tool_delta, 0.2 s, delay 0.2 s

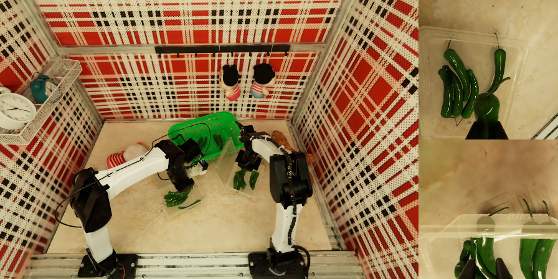R 165 828 508, -4 100 9, 89 7 -44, 21. L -102 749 367, 11 99 -4, 56 -9 -83, 14. Camera 877, -1 77 64, 100 1 0

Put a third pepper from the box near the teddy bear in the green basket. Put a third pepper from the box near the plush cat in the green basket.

R500498539500499501501 L500500500500500500497
